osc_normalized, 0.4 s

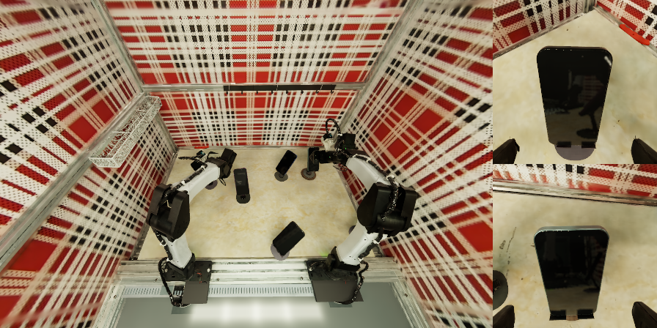R 507 -357 183, 69 10 -72, 13 -99 -1, 94. L 426 263 167, 51 61 -61, 78 -62 3, 94. Camera -53 54 799, 63 0 -77, 0 -100 0

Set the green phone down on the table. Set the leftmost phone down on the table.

[-0.005, 0.003, 0.000, 0.000, 0.000, 0.000, -1.00, 0.003, 0.001, 0.003, 0.002, -0.003, -0.001, -1.00]
